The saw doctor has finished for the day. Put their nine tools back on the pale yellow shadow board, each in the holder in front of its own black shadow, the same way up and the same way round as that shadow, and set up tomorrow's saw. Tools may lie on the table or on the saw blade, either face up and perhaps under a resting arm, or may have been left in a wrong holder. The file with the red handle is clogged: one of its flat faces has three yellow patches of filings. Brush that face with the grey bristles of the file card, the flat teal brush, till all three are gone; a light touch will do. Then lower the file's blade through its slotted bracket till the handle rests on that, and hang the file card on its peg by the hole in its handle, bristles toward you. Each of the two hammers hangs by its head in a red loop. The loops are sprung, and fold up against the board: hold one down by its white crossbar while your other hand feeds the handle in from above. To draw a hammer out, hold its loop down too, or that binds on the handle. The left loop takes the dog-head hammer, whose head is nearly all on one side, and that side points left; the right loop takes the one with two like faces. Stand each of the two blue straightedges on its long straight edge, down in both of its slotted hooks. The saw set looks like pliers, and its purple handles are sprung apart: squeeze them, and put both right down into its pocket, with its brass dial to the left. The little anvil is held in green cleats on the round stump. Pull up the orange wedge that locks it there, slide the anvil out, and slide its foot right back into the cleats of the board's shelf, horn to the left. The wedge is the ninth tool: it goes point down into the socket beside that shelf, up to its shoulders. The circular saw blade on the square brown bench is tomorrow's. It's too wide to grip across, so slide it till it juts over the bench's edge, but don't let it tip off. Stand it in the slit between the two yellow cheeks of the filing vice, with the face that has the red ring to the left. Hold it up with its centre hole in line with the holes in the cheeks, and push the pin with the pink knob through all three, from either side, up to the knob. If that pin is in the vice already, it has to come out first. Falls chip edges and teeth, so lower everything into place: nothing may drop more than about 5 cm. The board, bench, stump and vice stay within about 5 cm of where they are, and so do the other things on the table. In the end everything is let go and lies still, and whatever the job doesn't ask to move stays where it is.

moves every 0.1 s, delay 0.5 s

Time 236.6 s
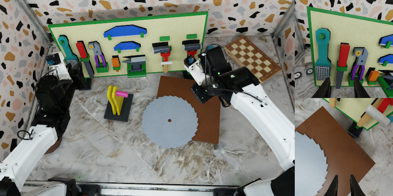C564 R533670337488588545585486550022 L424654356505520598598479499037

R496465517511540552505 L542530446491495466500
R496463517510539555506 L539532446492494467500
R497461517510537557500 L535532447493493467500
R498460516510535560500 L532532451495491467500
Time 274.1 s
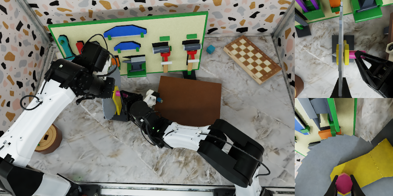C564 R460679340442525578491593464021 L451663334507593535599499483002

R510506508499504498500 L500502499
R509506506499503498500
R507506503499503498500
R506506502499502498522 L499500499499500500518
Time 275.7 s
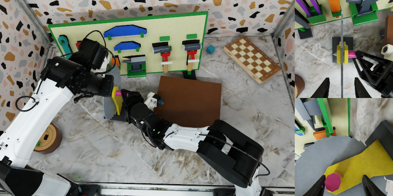C564 R462683338443528577494592462062 L451657334508592537599498483039

R506485484 L497505491495499502500
R502487489 L498503494497499502500
R500488492 L498503495497499502500
R499489494 L499502496
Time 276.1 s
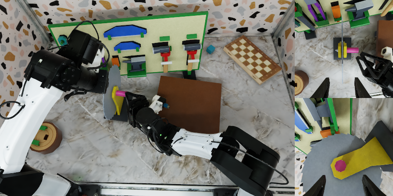C564 R467678332443527578493593463062 L450647331509592539598497483039

R499489494500498502500 L499502497
R498490495 L500501500
R498493497
R498498498
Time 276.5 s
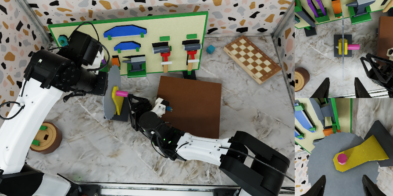C564 R469677329443527578493593463062 L449647329508593536599498483039

R498501498
R498500499
R498500499
hold
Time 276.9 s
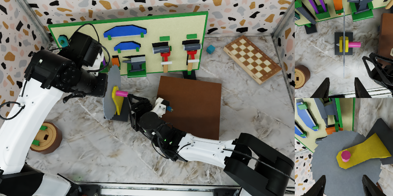C564 R469674328443526578492593464062 L449648328507593535599499484039

hold
hold
hold
hold
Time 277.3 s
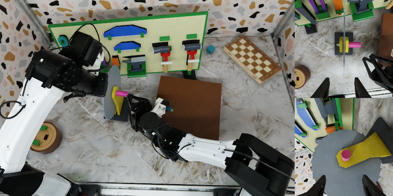C564 R469674328442526577492593463062 L449648328506594535599499484039

hold
hold
hold
hold
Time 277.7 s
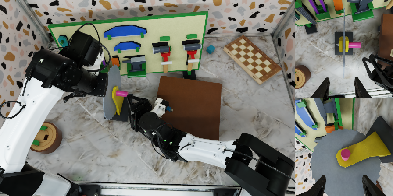C564 R469674328442526577493593463062 L449648328506594535599499484039

hold
hold
hold
hold
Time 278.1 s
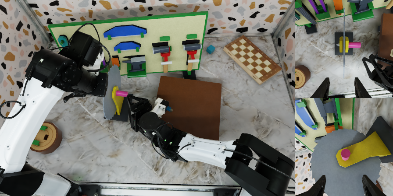C564 R468674327442526577493593463062 L449648328506594535599499484039

hold
hold
hold
hold
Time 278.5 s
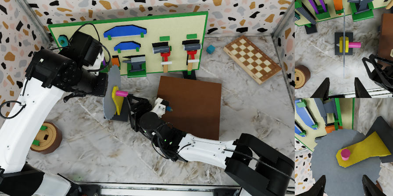C564 R468674327442526577493593463062 L449648328506594535599499484039

done
